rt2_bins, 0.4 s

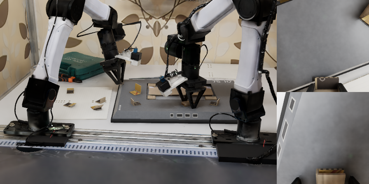R 186 -142 47, 1 -1 -100, 87 49 0, 52. L 358 118 53, -14 -28 -95, -96 27 6, 26. Camera -973 -93 534, 93 10 -37, 10 -99 0

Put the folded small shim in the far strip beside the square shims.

0 128 128 128 128 128 128 112 129 83 134 123 126 146 192
